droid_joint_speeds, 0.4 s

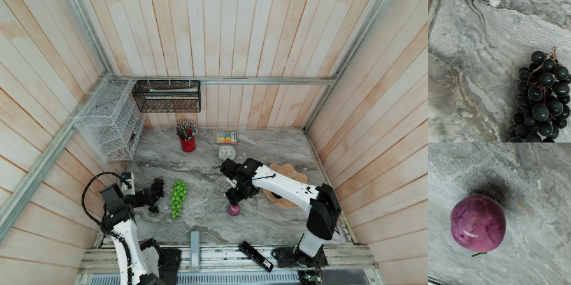R joints 49 103 87 -74 0 20, 212 -55 130, -2 0 -100, 50 -86 0, 82. L joints 34 47 34 -34 17 17, 238 404 151, 70 11 -71, 17 -99 1, 91. Camera -91 66 910, 63 -1 -78, -2 -100 0

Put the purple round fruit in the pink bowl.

[0.08, 0.03, 0.00, 0.03, 0.00, 0.09, 0.11, 0.00, 0.00, 0.00, 0.00, 0.00, 0.00, 0.02]
